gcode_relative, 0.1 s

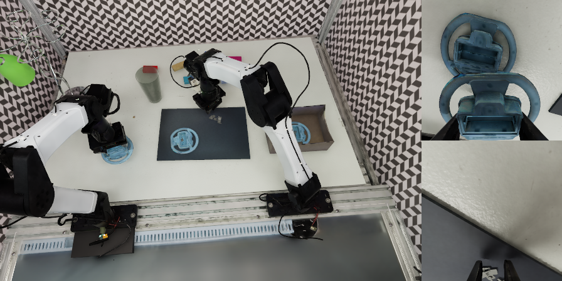R 371 -51 26, -1 -1 -100, 55 -84 0, 20. L 215 272 77, 3 1 -100, 27 -96 0, 59. Camera -182 -31 836, 46 -1 -89, -7 -100 -2

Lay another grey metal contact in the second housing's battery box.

T1 G91 G1 X0.0 Y0.0 Z0.0 A0.0 B0.0 C0.0 S20.0
T2 G91 G1 X0.0 Y0.0 Z0.0 A0.0 B0.0 C0.0 S52.4
